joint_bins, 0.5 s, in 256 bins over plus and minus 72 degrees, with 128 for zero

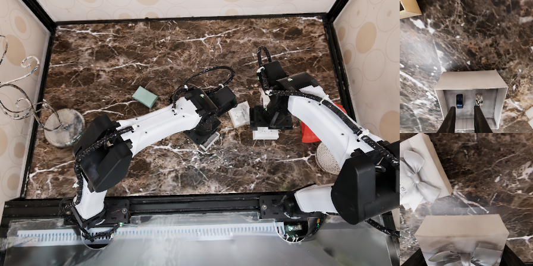R joints 17 88 61 -63 0 18, 245 -232 92, -1 0 -100, -3 -100 0, 76. L joints -56 124 95 -60 1 -99, 235 -35 47, 1 -2 -100, 70 -72 2, 21. Camera 4 -27 811, 30 0 -95, -3 -100 -1

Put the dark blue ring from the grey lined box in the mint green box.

128 128 128 128 128 128 196 128 129 129 127 128 128 35
